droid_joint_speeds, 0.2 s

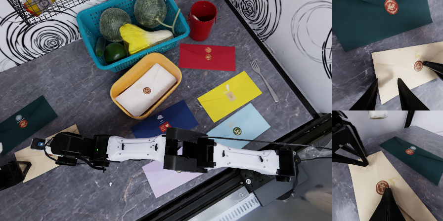R joints 57 162 131 1 0 0, 397 298 15, 48 72 -51, 83 -55 0, 0. L joints 24 116 72 -35 24 30, 388 409 20, 33 -31 -89, -17 -95 26, 42. Camera 138 11 743, 26 -14 -96, -48 -88 0

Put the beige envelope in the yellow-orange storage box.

[0.00, 0.01, 0.00, 0.03, 0.00, 0.00, 1.00, -0.03, -0.29, -0.34, 0.46, -0.01, -0.91, 0.55]
